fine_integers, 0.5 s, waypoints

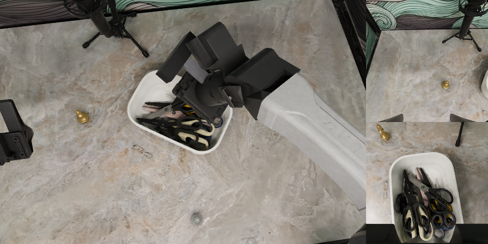R 368 -71 143, 32 36 -88, 76 -65 1, 24. L 336 302 214, 74 1 -67, 0 -100 -1, 74. Camera 139 6 735, 33 -5 -94, -14 -99 0
36750,-7070,14251,-26050,-11985,-6674,2396,33559,30217,21448,-28619,97,-12710,7390

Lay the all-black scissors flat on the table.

37293,-392,11114,-24095,-15108,-4441,2454,33557,30217,21443,-28621,98,-12707,7390
